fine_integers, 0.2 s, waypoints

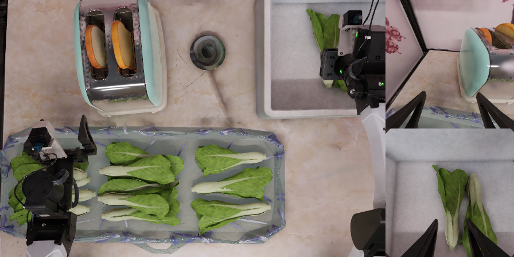R 578 -306 81, 48 2 -88, 2 -100 -1, 52. L 410 328 145, 93 9 -36, 10 -99 2, 94. Camera 366 10 953, 4 3 -100, 0 -100 -3
57793,-30603,8084,-30283,-270,-7731,5204,40976,32807,14510,-25563,-1448,-17472,9400

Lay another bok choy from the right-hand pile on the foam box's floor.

56495,-30606,13976,-30318,-1040,-7755,5258,40982,32814,14528,-25556,-1449,-17478,9400
